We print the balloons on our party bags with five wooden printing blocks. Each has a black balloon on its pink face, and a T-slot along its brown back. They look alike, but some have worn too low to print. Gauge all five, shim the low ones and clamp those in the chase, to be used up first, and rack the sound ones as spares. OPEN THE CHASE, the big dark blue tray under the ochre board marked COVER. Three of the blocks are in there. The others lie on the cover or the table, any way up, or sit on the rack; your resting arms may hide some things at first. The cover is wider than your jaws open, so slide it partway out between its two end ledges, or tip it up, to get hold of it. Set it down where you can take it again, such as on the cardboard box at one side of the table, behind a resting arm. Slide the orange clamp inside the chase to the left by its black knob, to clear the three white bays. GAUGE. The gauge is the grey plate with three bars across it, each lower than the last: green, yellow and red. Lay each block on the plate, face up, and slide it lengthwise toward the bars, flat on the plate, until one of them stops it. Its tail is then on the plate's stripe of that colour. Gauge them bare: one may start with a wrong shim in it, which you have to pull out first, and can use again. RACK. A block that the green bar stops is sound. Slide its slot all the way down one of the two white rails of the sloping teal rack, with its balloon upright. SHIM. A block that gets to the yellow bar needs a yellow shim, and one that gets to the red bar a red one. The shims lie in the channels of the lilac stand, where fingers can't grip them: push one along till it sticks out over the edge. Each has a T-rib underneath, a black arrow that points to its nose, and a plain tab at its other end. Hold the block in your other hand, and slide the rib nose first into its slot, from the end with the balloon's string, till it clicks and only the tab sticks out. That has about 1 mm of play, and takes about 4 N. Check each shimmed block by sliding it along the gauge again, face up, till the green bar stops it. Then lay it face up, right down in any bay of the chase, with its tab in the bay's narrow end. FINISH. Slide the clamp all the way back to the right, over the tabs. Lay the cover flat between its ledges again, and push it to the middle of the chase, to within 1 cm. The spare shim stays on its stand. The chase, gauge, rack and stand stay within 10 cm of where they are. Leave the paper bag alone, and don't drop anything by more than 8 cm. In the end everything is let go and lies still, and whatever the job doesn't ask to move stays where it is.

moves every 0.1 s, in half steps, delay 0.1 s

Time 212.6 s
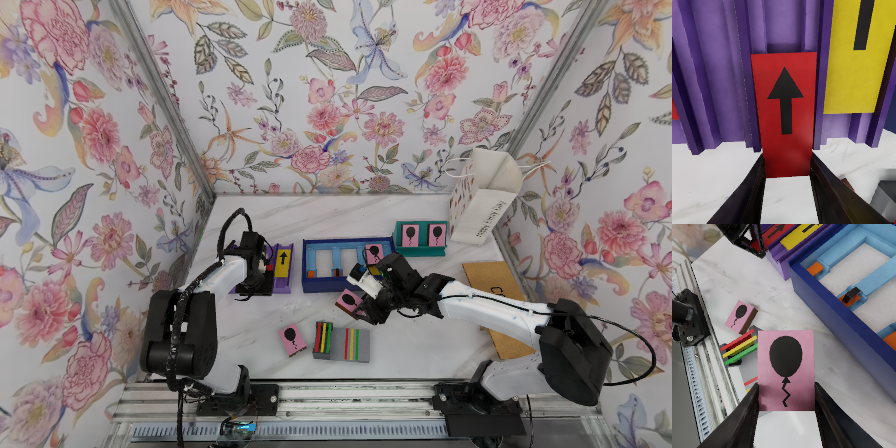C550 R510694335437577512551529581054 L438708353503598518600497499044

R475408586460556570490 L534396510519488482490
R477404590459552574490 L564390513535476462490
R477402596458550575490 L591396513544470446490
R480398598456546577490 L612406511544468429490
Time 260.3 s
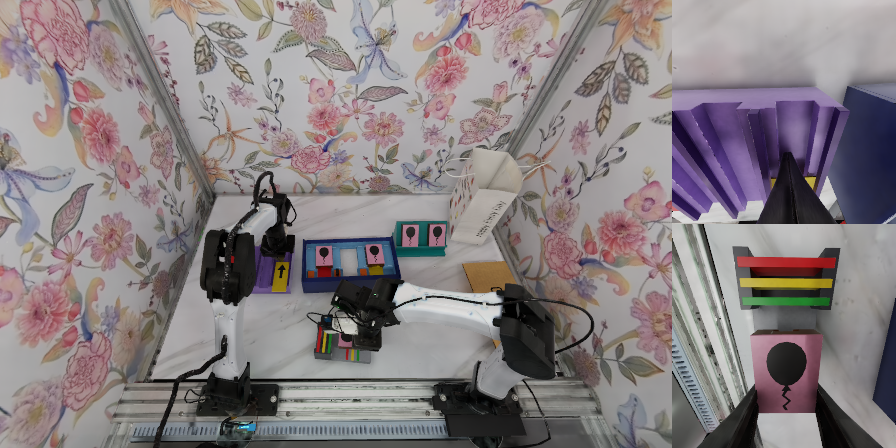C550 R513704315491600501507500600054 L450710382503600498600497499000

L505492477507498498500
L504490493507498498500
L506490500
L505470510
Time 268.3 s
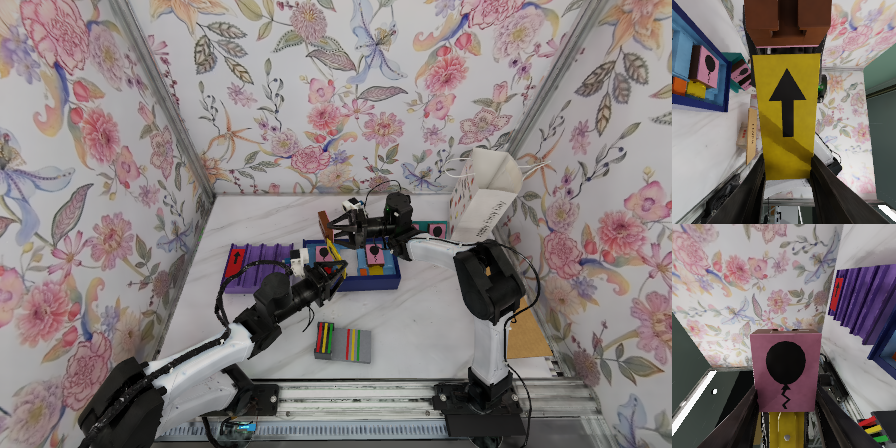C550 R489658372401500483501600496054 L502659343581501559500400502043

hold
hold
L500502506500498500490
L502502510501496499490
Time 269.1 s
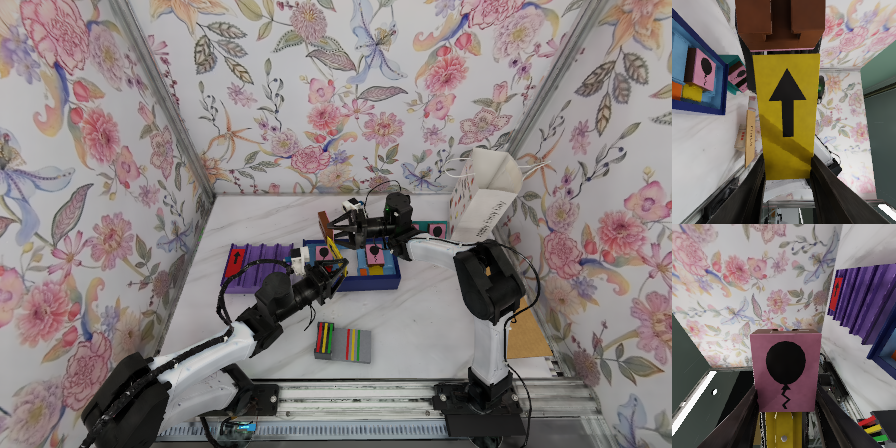C550 R489658372401500483501600496054 L503659344580499560499400501043

L494500519
L495498514
L499502510
L500506506
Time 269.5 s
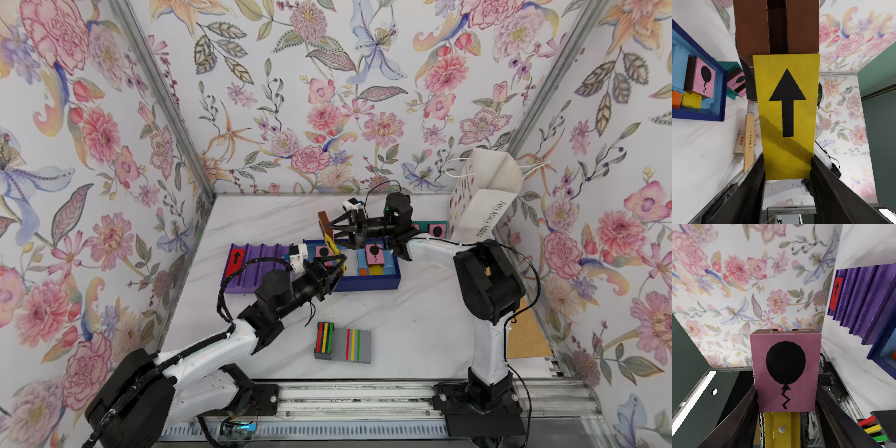C550 R489658372401500483501600496054 L501658347579498562498400500043

L502506504
L502506504
L502506504
L502504504
L499502501
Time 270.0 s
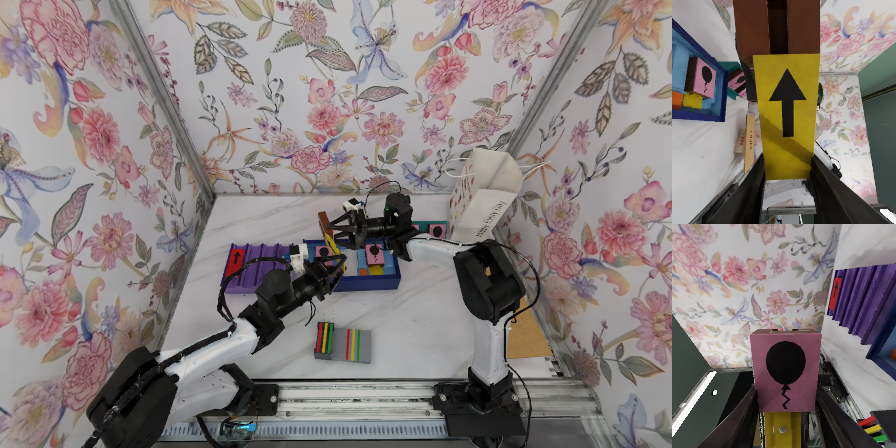C550 R489659372401500484501600496054 L502659347579498561498400500043

L497502500
L494504500
L493502499
L492504500
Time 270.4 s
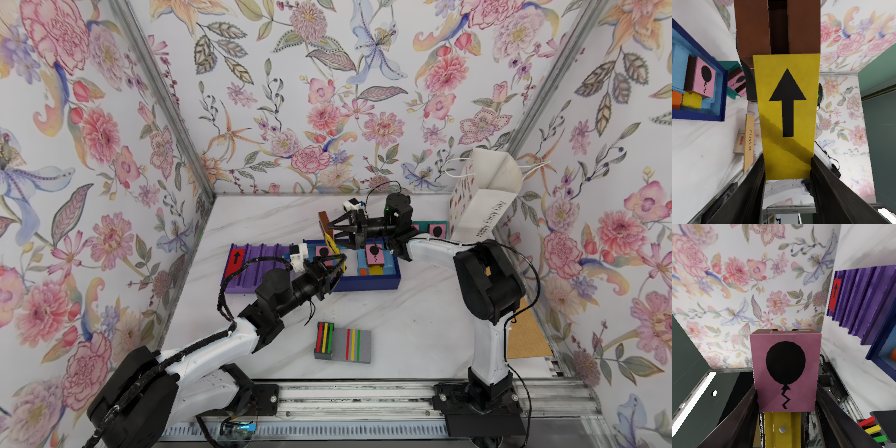C550 R490659372401500484501600496054 L502659347579498561497400500043

L490504499
L485504502499508501490
L480504504499516501490
L478504507499520501490
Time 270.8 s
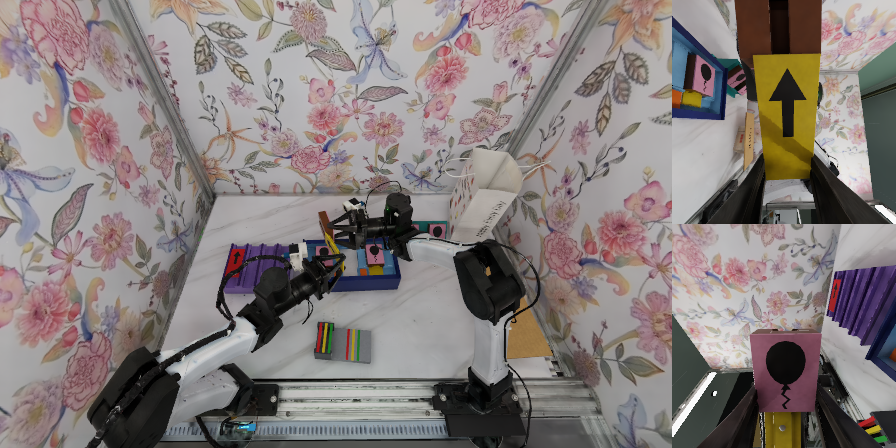C550 R490659372401500484501600496054 L500659348581498558497400501043

L481502509501520501490
L488500510503516500490
L491498516503510500490
L494498516
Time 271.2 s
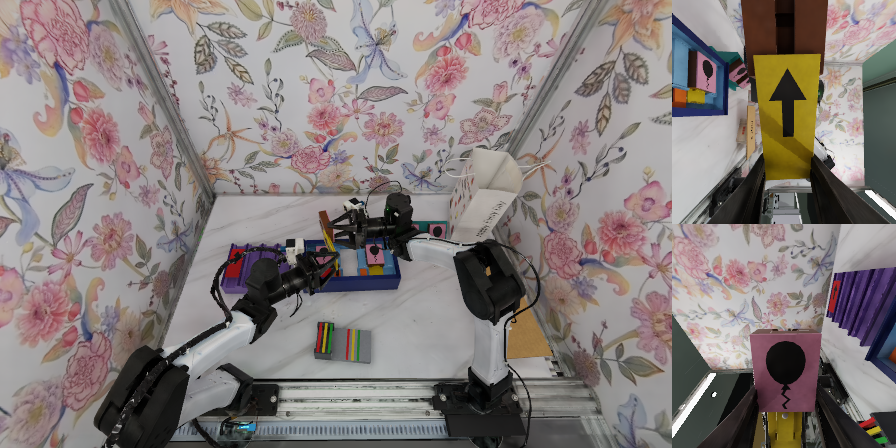C550 R490659373401500485501600496054 L497659350587499550497400502043

L495496514
L496496510
L497496506
R499498504 L497496503
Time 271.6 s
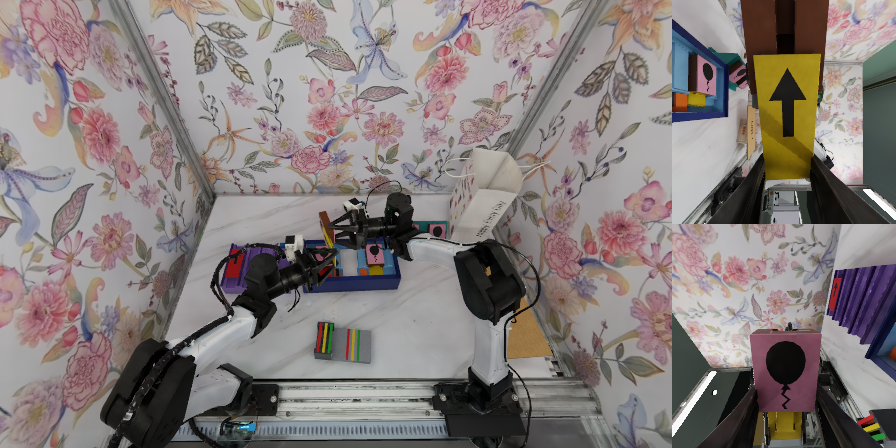C550 R490659372401500483501600496054 L497659352587499549497400503043

R499498504 L497496503
R499498504 L497498503
R499498504 L497498503
R499498504 L497496503
R499498504
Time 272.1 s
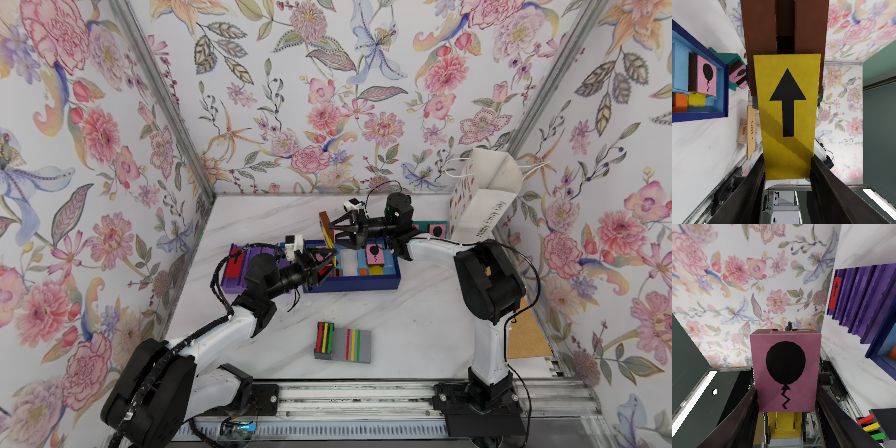C550 R490659372401500483501600496054 L496659352587499549497400503043

R499498504
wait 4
R500496492500496500490 L493500510501494501490
R501494479501492501490 L488502519500490500490
R501492460503484500490 L479504535499482501490
R502490442503476500490 L469508548496476502490
R507490425503470500490 L461508560496470502490
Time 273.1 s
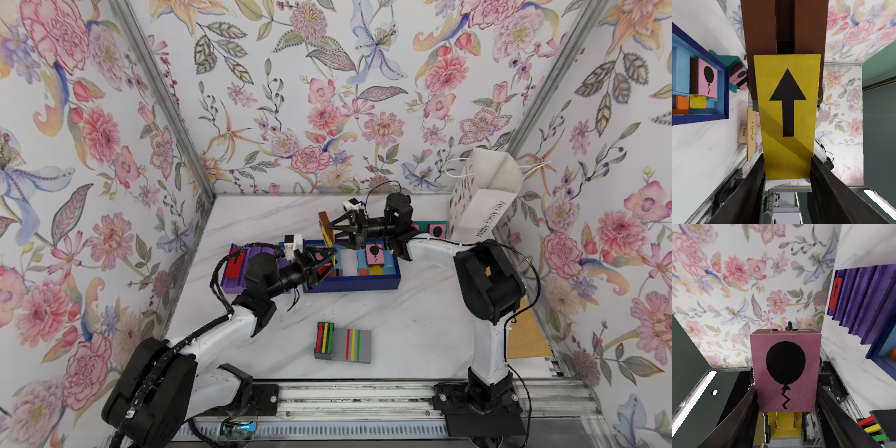C550 R490658372401500484501600496054 L496659352587499549497400502043

R509492405501464501490 L452510573496464502490
R513496392501458501490 L445514583493460502490
R511498382501454501490 L439516590493456502490
R510494401501458501490 L448512572493462502490
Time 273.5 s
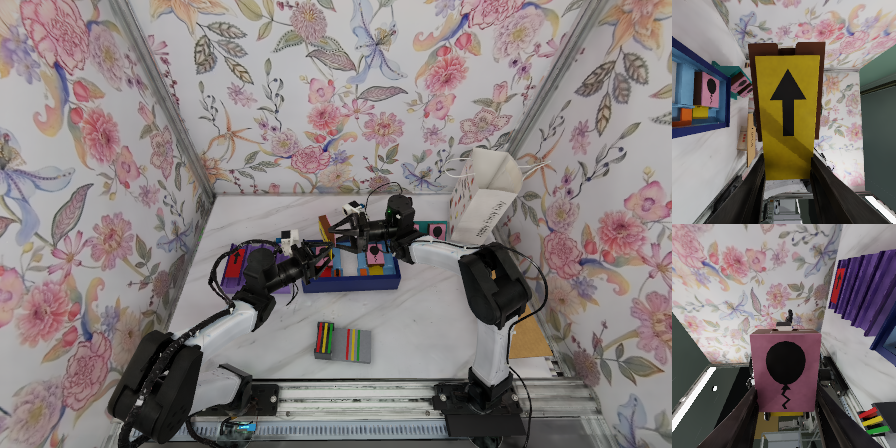C550 R490658367402501480501600496054 L494659357585498553497400502043

R512494402501458501490 L450510566494462500490
R510492403501456501490 L448508566494462500490
R507494403501456501490 L448510566494460500490
R507494403500454503490 L448510566493460502490
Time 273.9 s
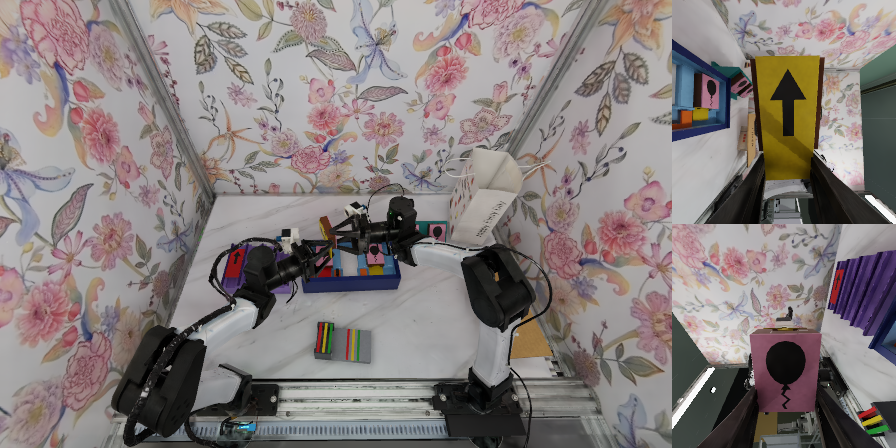C550 R491658367402501482501600497054 L494659358585498552497400501043

R507494403499454501490 L448510566493458502490
R507494403499454501490 L448510566493458502490
R507494403499454501490 L446510565493458502490
R506496413499458501490 L453510557493464502490
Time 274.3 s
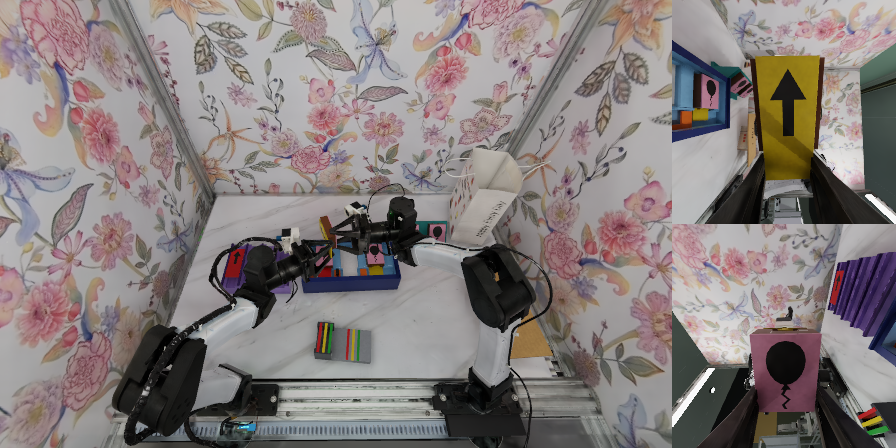C550 R491658367402501482501600497054 L494659358586498552497400501043

R507496425499464501490 L461510548493470502490
R505498442499474501490 L472510537493478502490
R505498459499482501490 L483510522493486502490
R505500474497490500490 L492510512492494500490
R504500487497496500490 L500510503492500500490
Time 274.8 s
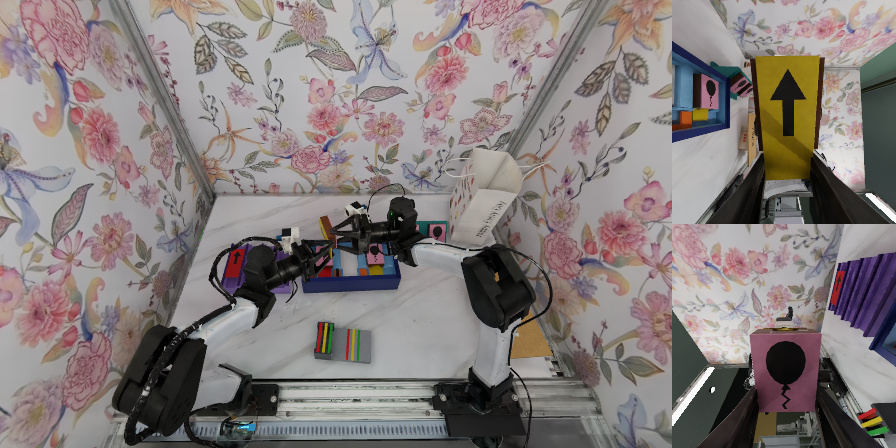C550 R491657367402500483501600498054 L494659358586498551498400500043

R504500493497500500490 L504510498493504502490
R503500500497502500490 L507510493493506502490
R504502498 L507512493492506500490
R504502498 L507512493492504500490
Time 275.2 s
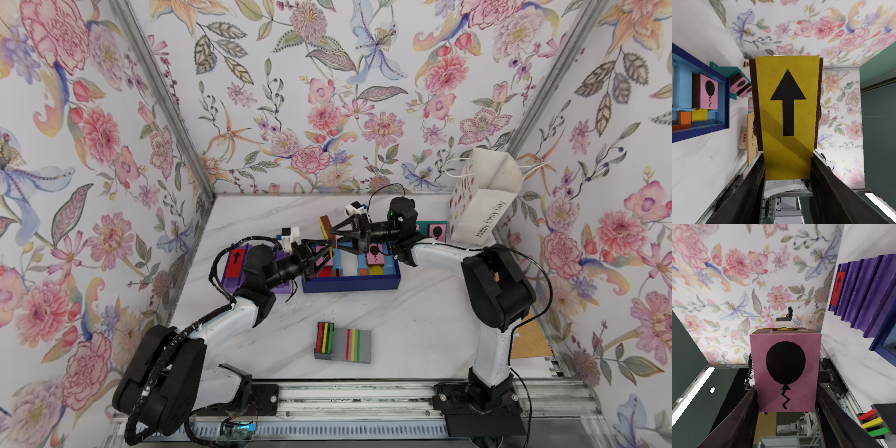C550 R491657367401500483501600498054 L494659358586498551497400500043

R504502496 L507512493492504500490
R504502496 L505512494492504500490
R504502496 L507512493492504500490
R504502496 L505512494492504500490
R504502496 L505512494492504500490
R503500497 L505510494494504500490
R503498497 L504508496
R500496497 L503506497
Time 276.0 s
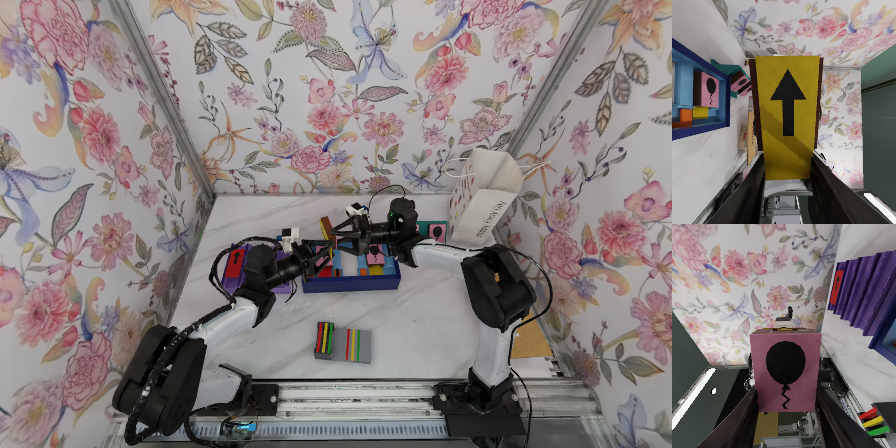C550 R492658367401500483501600496054 L494659358586499551497400502043

R500496497 L503506497
L501508499
L501506499
L501506499
L501504499
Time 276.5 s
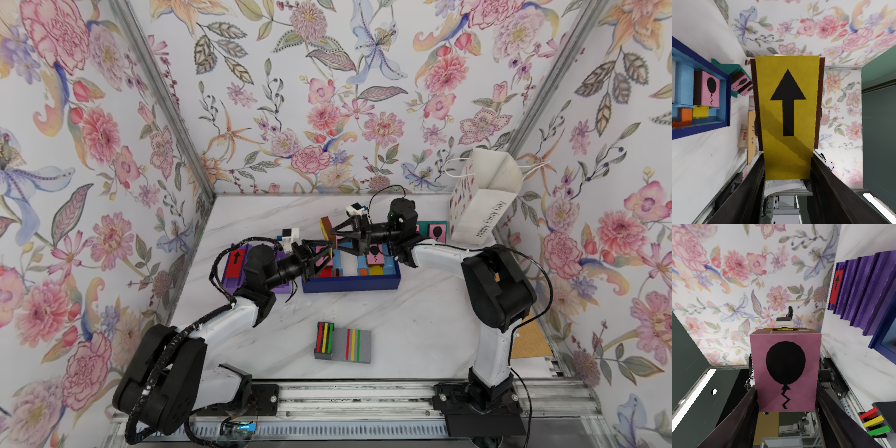C550 R492658367401500483501600496054 L494660358586499550497400502043

L501504499
L500504500
hold
L500504500
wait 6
L501504499499500501519
L501504499499500501519
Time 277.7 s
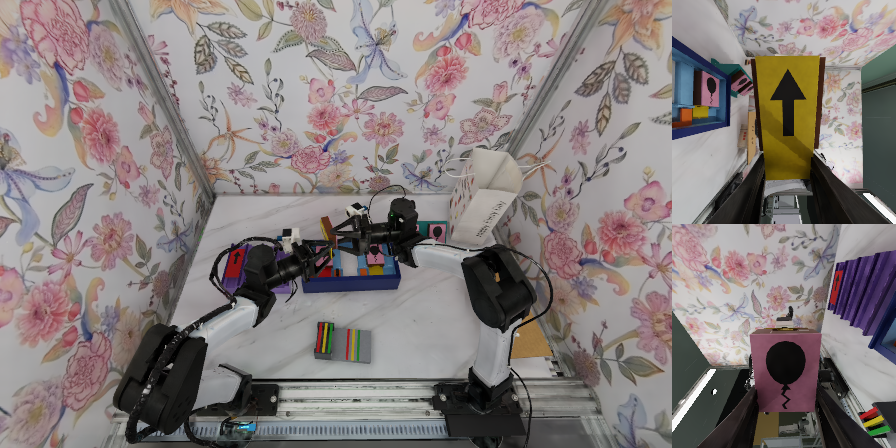C550 R492658367401500483501600496054 L494660358587499550497400502045

L500504500499500501515
hold
R499506501
R500508503 L499496501
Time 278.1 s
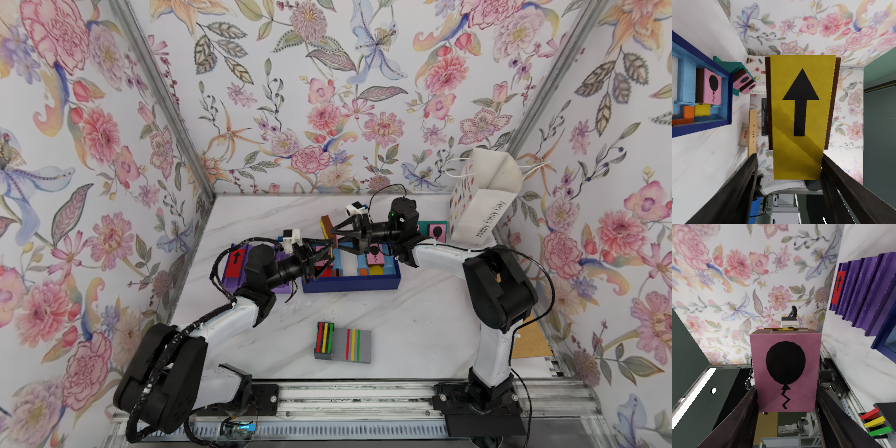C550 R492657366401500483500600497054 L494661358587500549498400504062

R500508503 L497496503
R499506501 L499496501
R499506501 L499496501
R499506501 L499496501
R516506504 L477496490
R533506506 L455496475
R534538472518508484490 L426502465510496512500
R534568439536516470490 L409510460519494526500
R523586407555512452490 L420524472530494550500
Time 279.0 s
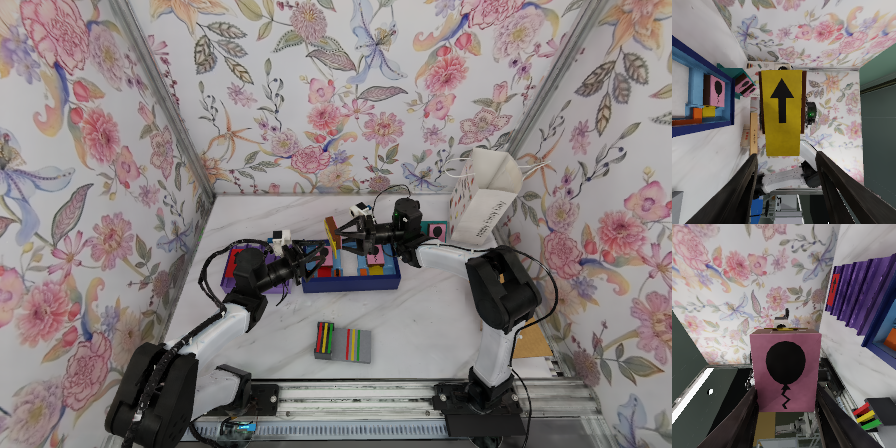C550 R496660365401503486503600500054 L486658356585499553500400499062

R511596399565506441490 L434542483537494566500
R512612405568496429490 L446556491536498579500
R525632408562490421490 L443550497539500585500
R538636415560480417490 L437542494543508589500
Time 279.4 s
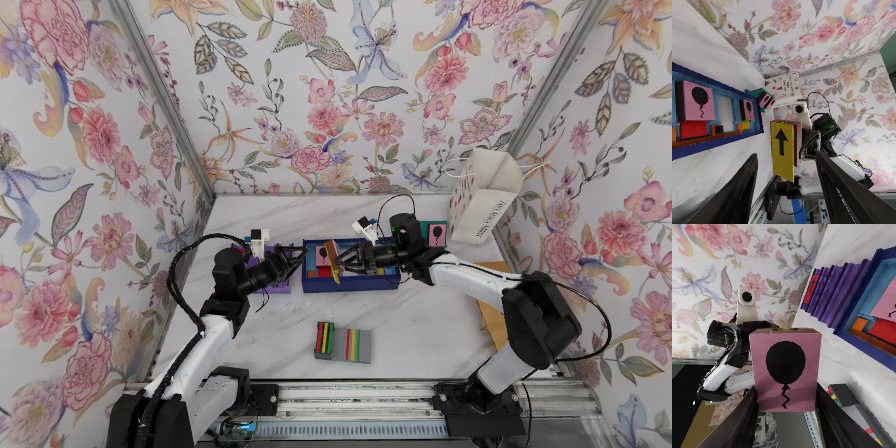C550 R496668350405529493525591533054 L474661354579513559530407481062

R547628416557472414490 L434540489543512592500
R555616417555462417490 L433542484541520592500
R560600420553456419490 L434542477538526592500
R562582427551448424490 L432540473535534592500
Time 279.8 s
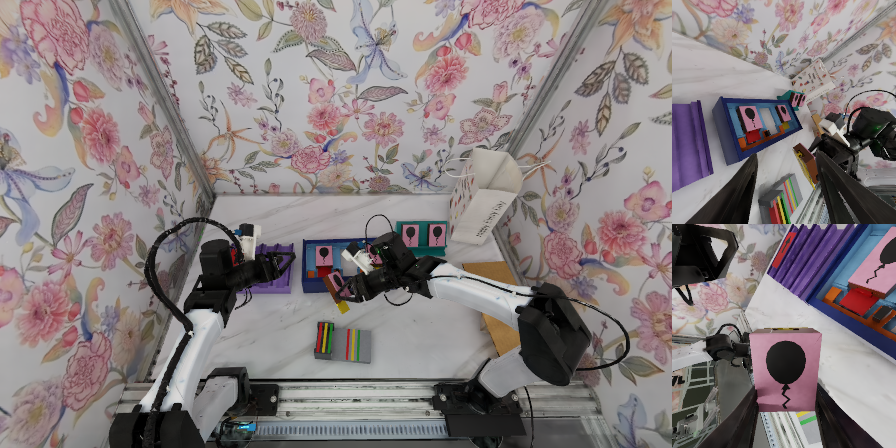C550 R499685336423564494547563562054 L462664355571533563565434461062

R562566432551442427490 L434542469532542592500
R563554438547438432490 L440540464526548584500
R567552439544436432490 L446536461523550575500
R569548446537438433490 L462530462518546560500
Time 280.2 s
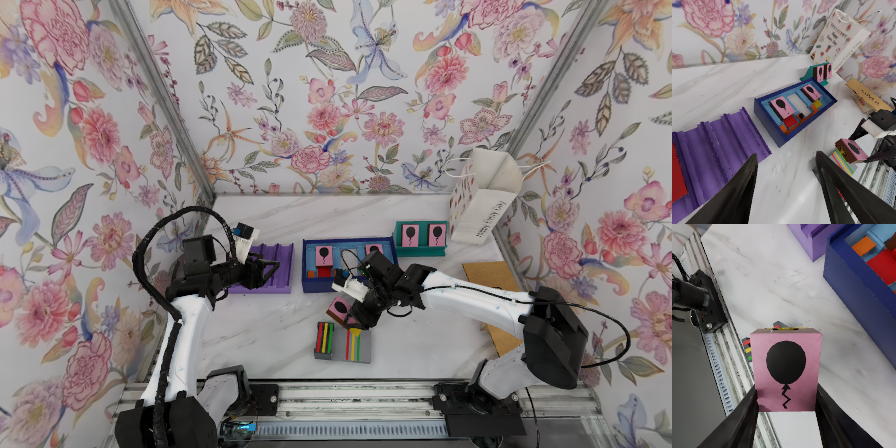C550 R505694325450586495539529587054 L450667354562552559577475441062

R567546451531440436490 L472524463513540548500
R561540464523450445490 L488518472507530531500
R554536471518460451490 L494510480502518515500
R545528484510476463490 L501506487499510507500
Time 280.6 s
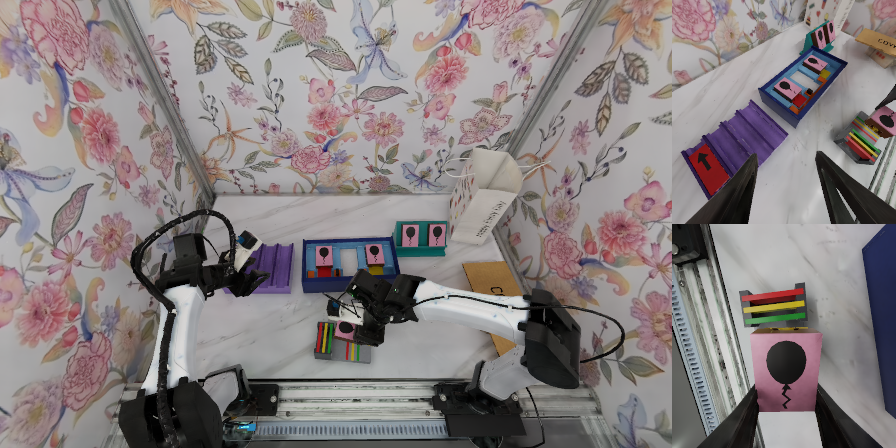C550 R511700317473596499515505599054 L445669351558561553568498427062

R534518490505488474490 L500502492
R527512495501496482490 L500500494
R522510493498498485490 L501498496
R517520494497500486490 L500498497
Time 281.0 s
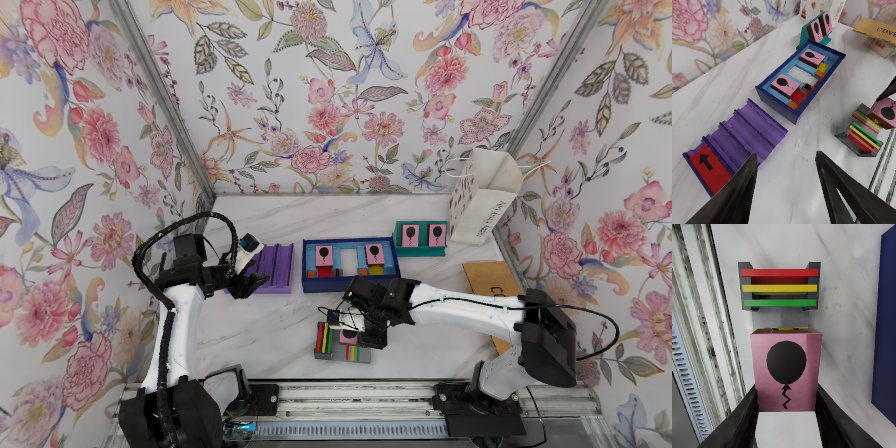C550 R514701316480598502508499600054 L445670350558563551566500425062

R511530491495500487490
R504542493497500489490
R498550493497500492490
R497550494498502493490
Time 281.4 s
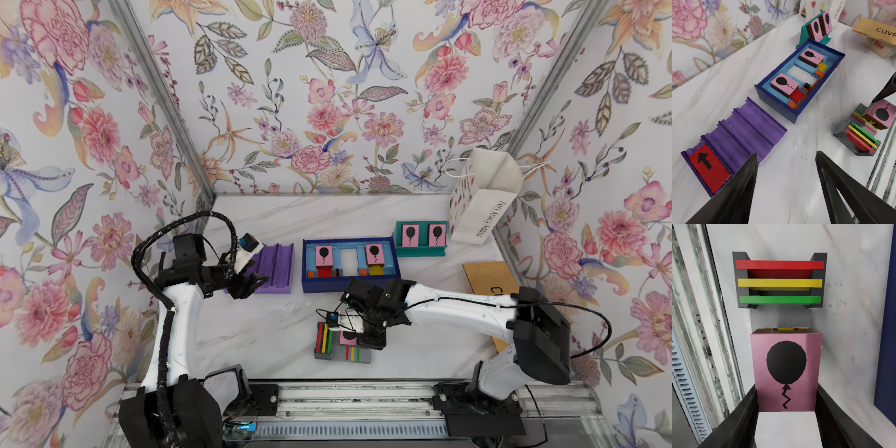C550 R513704316483599502507499600054 L445670350558563551566499425062

R503548494498502493490
R507534493497502494490
R510524493497502494490
R512520492495504493490
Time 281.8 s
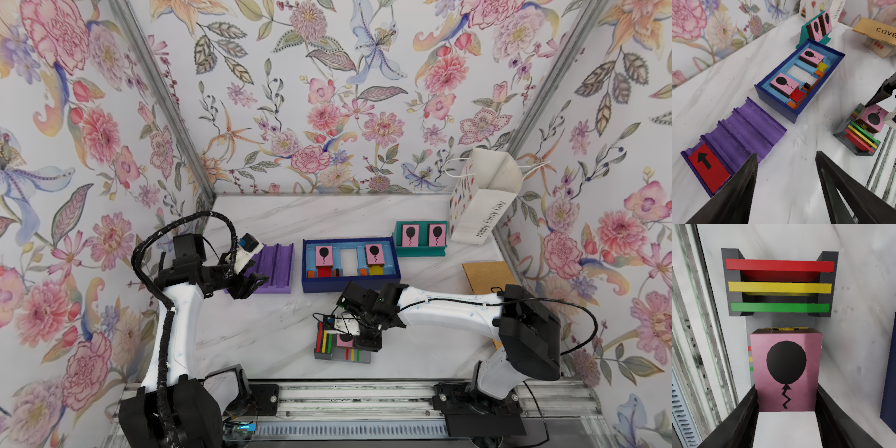C550 R511708317483598502506499600054 L445670349558564550566499425062

R514520491494504492490
R517520491495504490490
R517520491495504490490
R515516489495502493490
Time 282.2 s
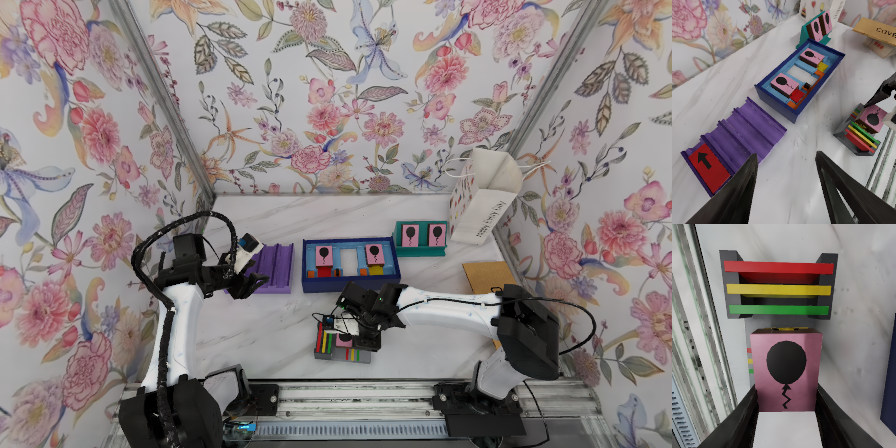C550 R511709317483599502506499600053 L445670350558564551566499425062

R514512491497502494490
R510506493
R506502497
hold
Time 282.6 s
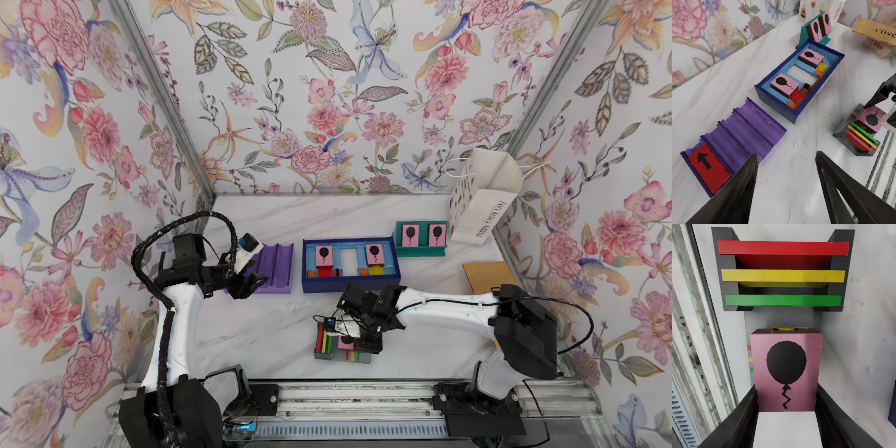C550 R513710316485599501507500600053 L445670349559563550566499425062

hold
hold
hold
hold
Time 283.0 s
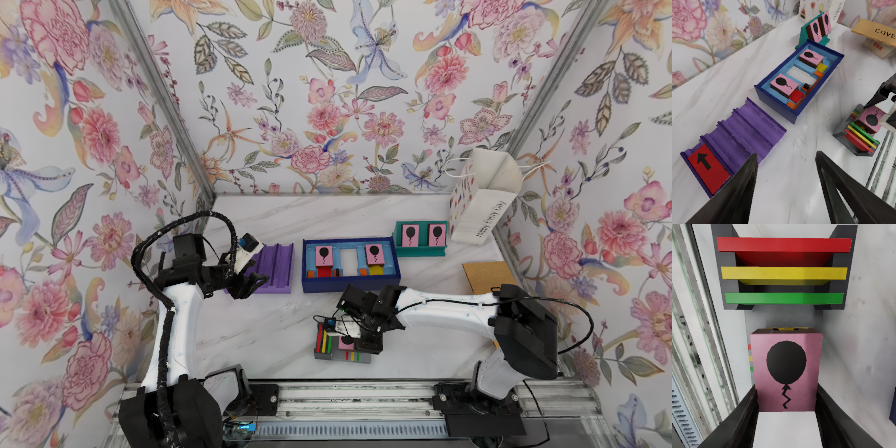C550 R513710316486599501507500600053 L445670349559563550566498425062

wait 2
R500510497499502499490
R501520496498504496490
R498524496
R496520499
R490510502
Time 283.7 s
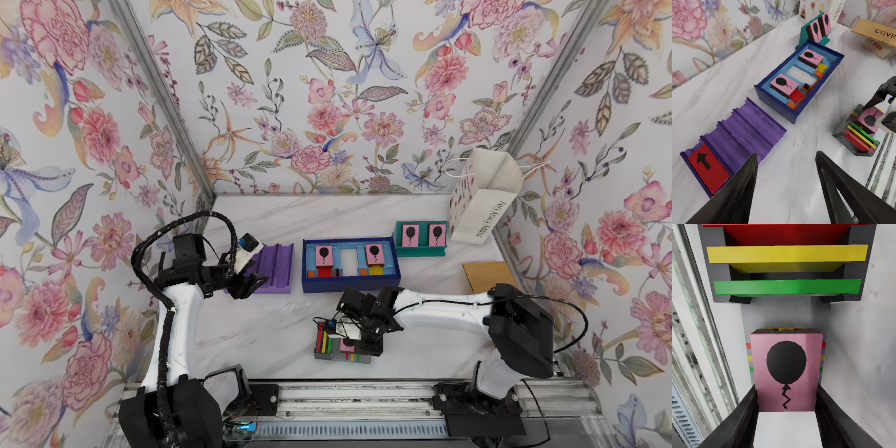C550 R514713315488599500509501600054 L445670349559563550566498425062

R492508500
R486506501
R480506501
R470504503
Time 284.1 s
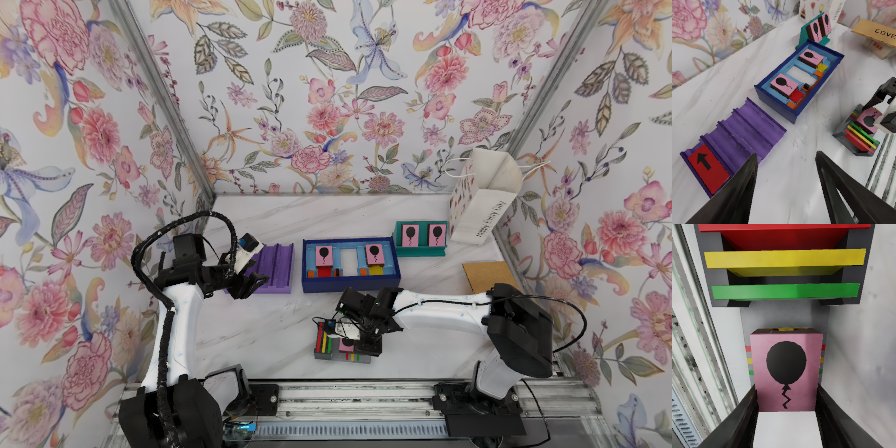C550 R514713315488599500509501600054 L445670349559563550566498425062

R463504504
R465504503
R470504503
R476504502
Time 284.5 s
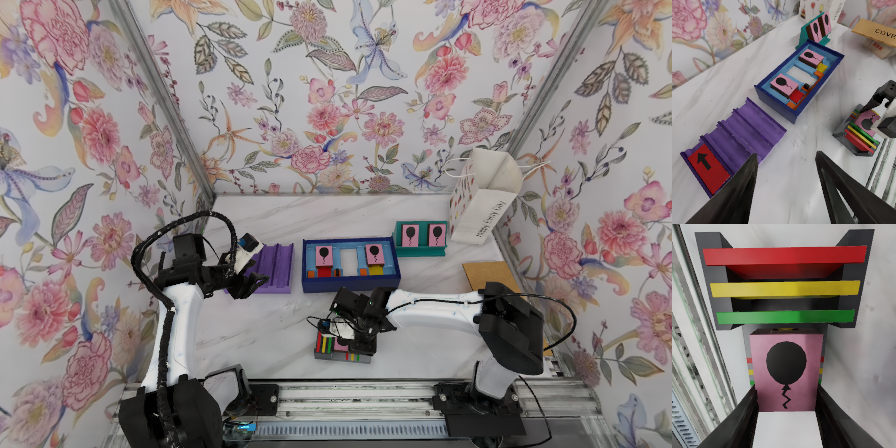C550 R510713315488599500509501600054 L445670350559563551566498425062

R479502502
R485502502
R486502501
R489502500
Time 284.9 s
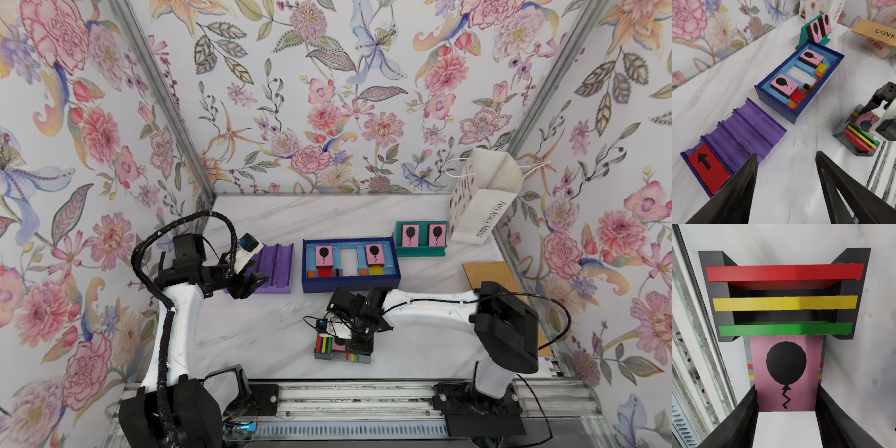C550 R508713315488599500509501600054 L445670350559563551566498425062

R489502500
R489502500
R489502500
R490502502
R493504502
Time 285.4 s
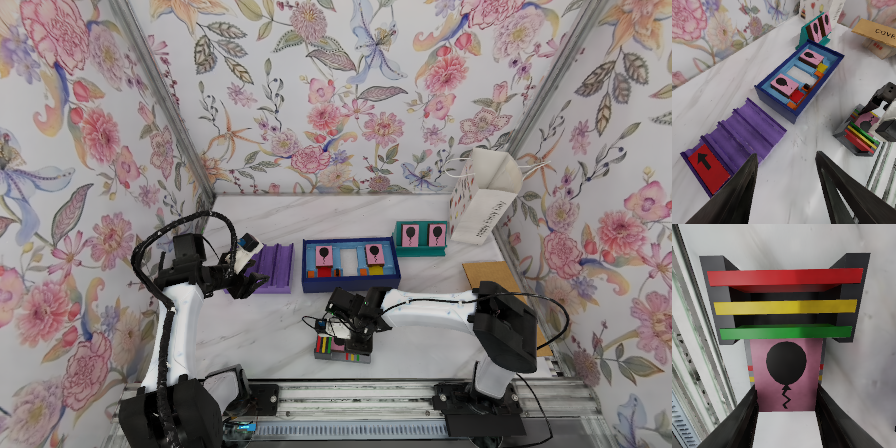C550 R508713315488599500509501600054 L445670350559563551566498425062

R493504502
R493502502
R493504502
R506502500
R518502501500498500490
R525502499
R535502497500498497490
R537476496
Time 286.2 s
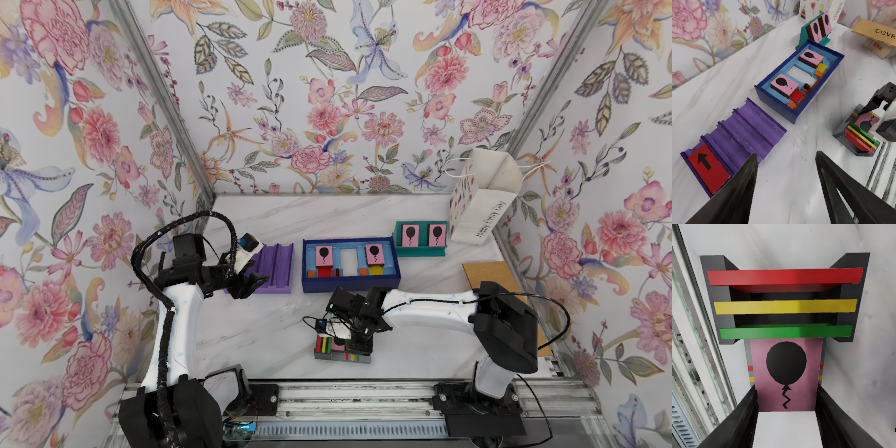C550 R508713315487599501509501600054 L445670350559563551566498425062

R541450494
R534410526498516496490
R515374560503536500490
R492370607504562504490
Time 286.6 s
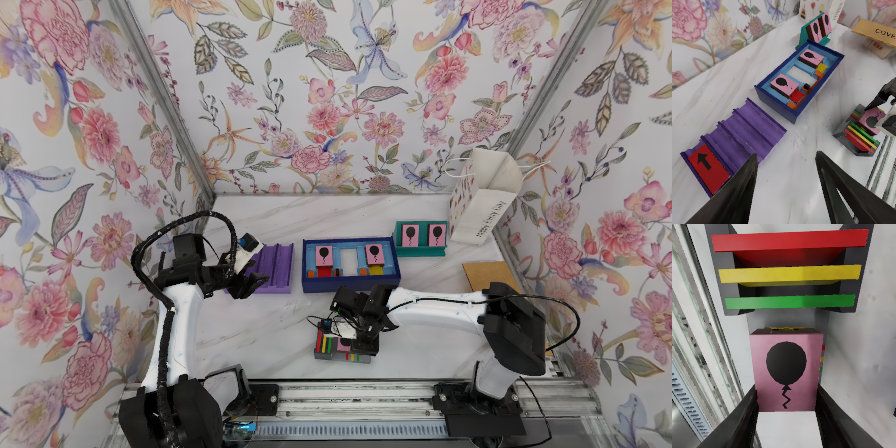C550 R512708316492600499512502599054 L445670350559563551566498425062

R490390626504582501490
R500434633497594494490
R510466631493600490490
R512480631494604492490
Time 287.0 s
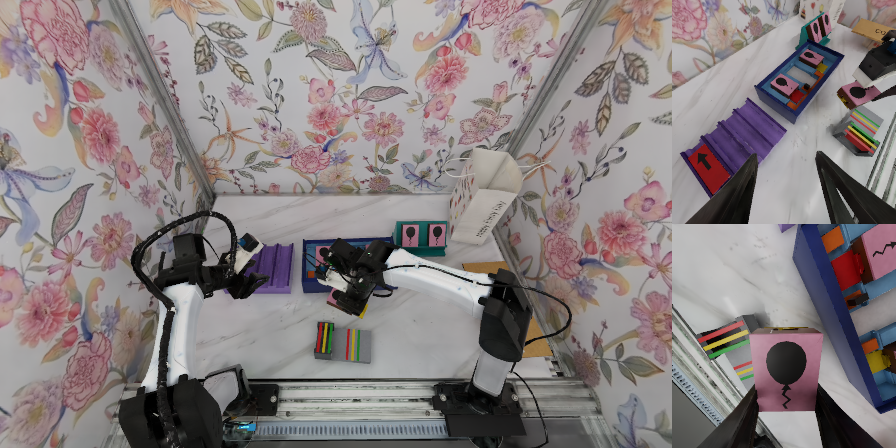C550 R505692338488599506549501587054 L445670350559563551566498425062

R513480634498606496490
R514484635501606499490
R517492635503606500490
R523500622503600500490
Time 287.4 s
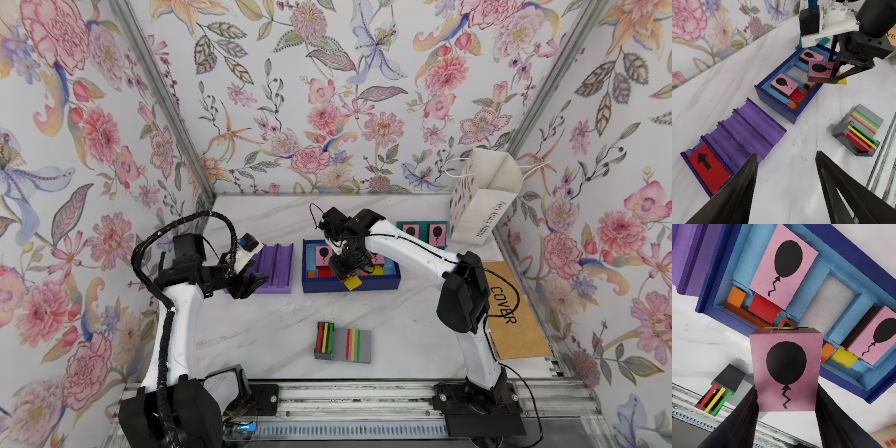C550 R503691362493599510586501551054 L445670350559563551566498425062

R526506611504592498490
R528510567503566497490
R528514531501542496490
R528504504500522494490
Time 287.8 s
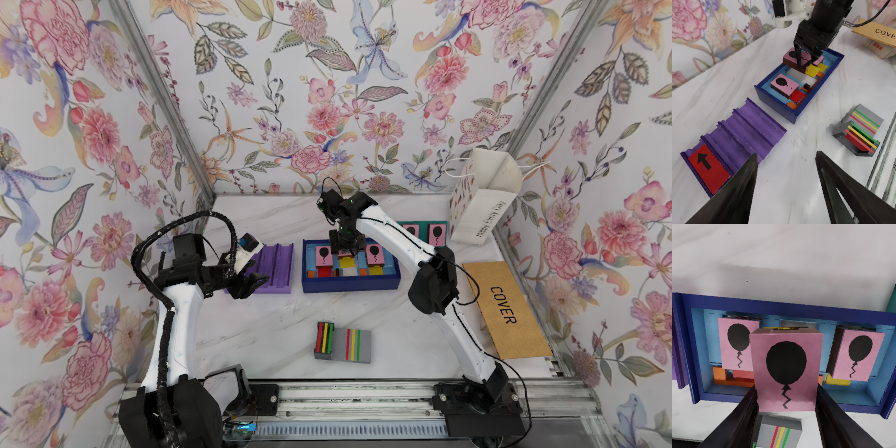C550 R504694379496599514599502512054 L445670350559563551566498425062

R520494502501512496490
R517500505503506497490
R516510506
R516526506
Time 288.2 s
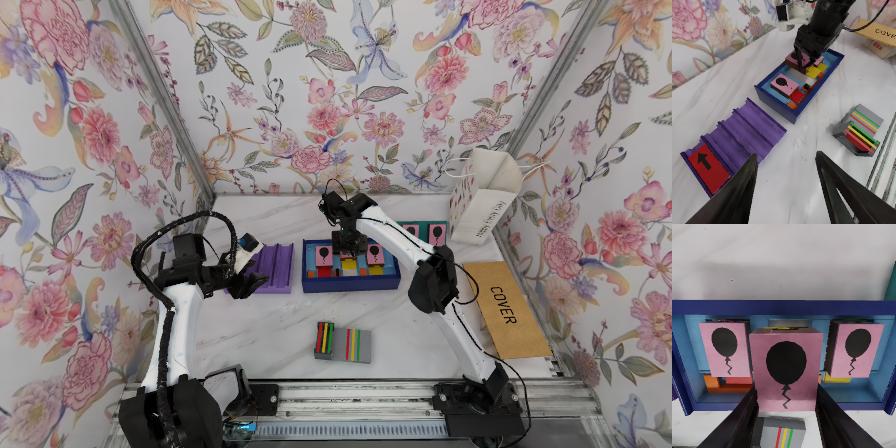C550 R505698379499599512600500506054 L445670350559563551566498425062

R510522512507504501490
R506508517512504505490
R502490521514502508490
R499484521513502507490
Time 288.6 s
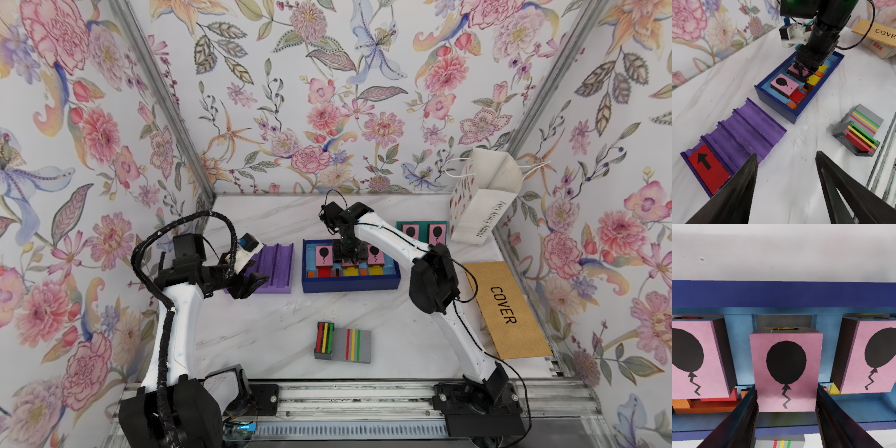C550 R507706377502600509600498506054 L445670350559563551566498425062

R499484521512502505490
R499484521512502505490
R502484521512502505490
R502484518510502504490
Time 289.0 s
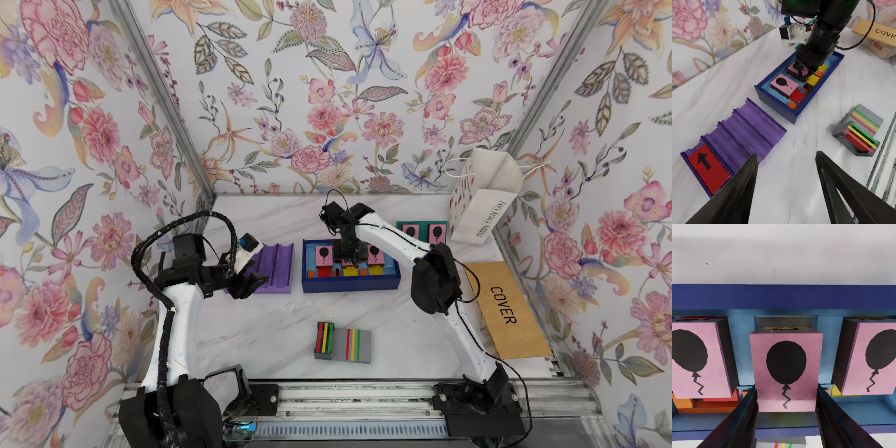C550 R507705377501599510600499506054 L445670350559563551566498425062

R504484517510502504490
R502484515509502502490
R502486513507502501490
R502486510
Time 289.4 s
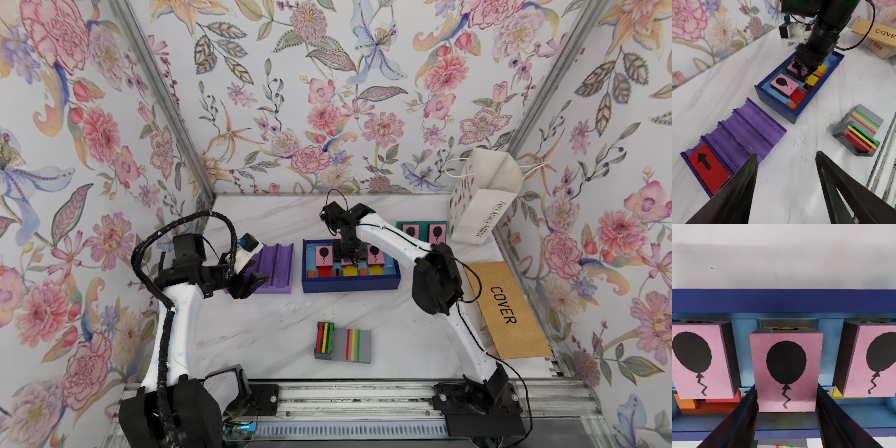C550 R506705378499599512600500506054 L445670350559563551566498425062

R506488503
R506488497
R506490497
R504490496
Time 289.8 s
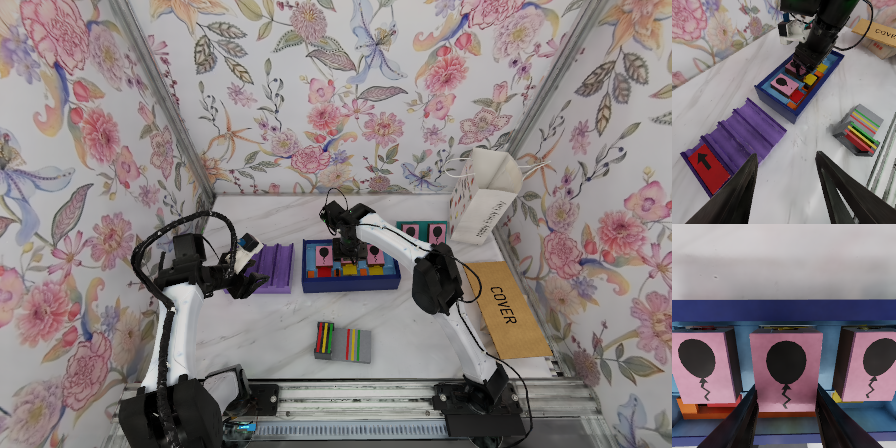C550 R506705380500599515600500506054 L445670350559563551566498425062

R503490497
R501490499
R499490499
R497490500
R499494499
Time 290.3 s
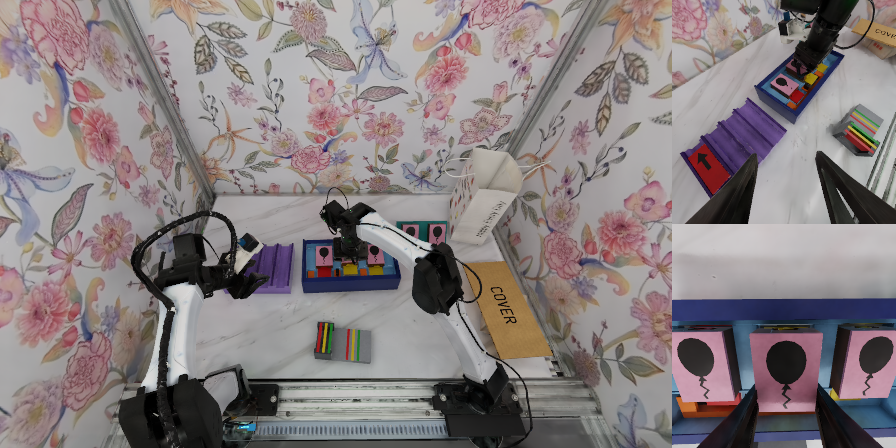C550 R507704379500599514600499505054 L445670350559563551566498425062

R499496499
hold
hold
hold
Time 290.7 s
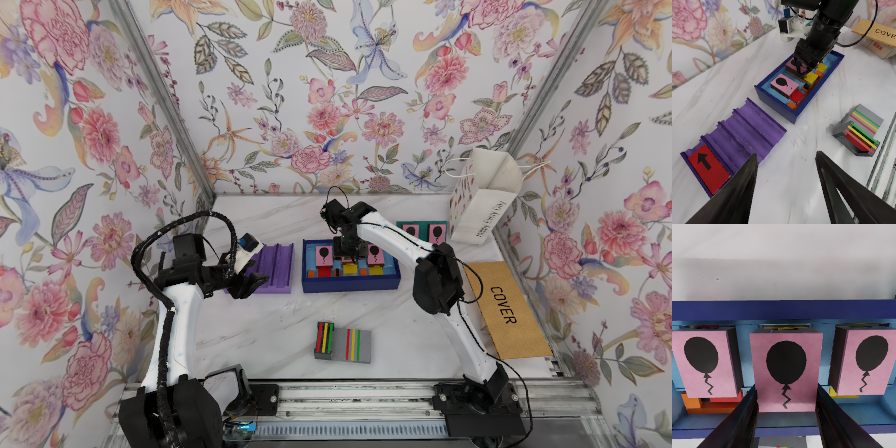C550 R507703380499599515600500505054 L445670350559563551566498425062

hold
R499504499
hold
R499506499
R500508497
R503510497
R503514497
R501514496
R499512499
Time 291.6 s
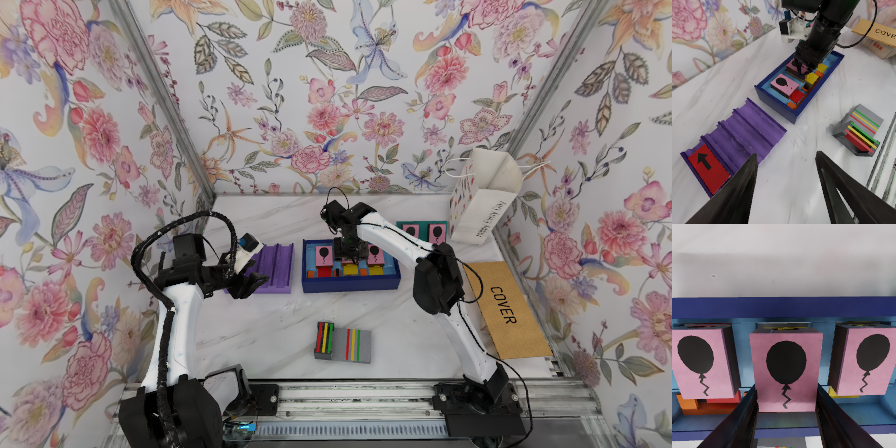C550 R507704379500599514600499505054 L445670350559563551566498425062

R499512499
R497512500
R497512500
R497514500
